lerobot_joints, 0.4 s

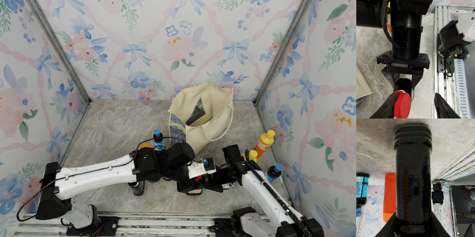R joints 12 60 34 -48 -51 111, 152 -140 115, 0 79 -61, -100 1 1, 36. L joints -70 93 85 -39 10 10, 122 -127 223, 5 -69 -72, -100 -9 1, 52. Camera -112 -52 856, 64 1 -77, 1 -100 0
{"right_j1.pos": 12.4, "right_j2.pos": 59.9, "right_j3.pos": 34.2, "right_j4.pos": -48.1, "right_j5.pos": -50.7, "right_j6.pos": 110.6, "right_grip.pos": 39, "left_j1.pos": -70.3, "left_j2.pos": 92.7, "left_j3.pos": 84.6, "left_j4.pos": -38.7, "left_j5.pos": 9.5, "left_j6.pos": 9.9, "left_grip.pos": 56}

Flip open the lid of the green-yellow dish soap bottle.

{"right_j1.pos": 12.5, "right_j2.pos": 60.1, "right_j3.pos": 33.8, "right_j4.pos": -48.3, "right_j5.pos": -48.7, "right_j6.pos": 109.8, "right_grip.pos": 0, "left_j1.pos": -70.3, "left_j2.pos": 92.7, "left_j3.pos": 84.1, "left_j4.pos": -37.8, "left_j5.pos": 8.7, "left_j6.pos": 9.8, "left_grip.pos": 55}
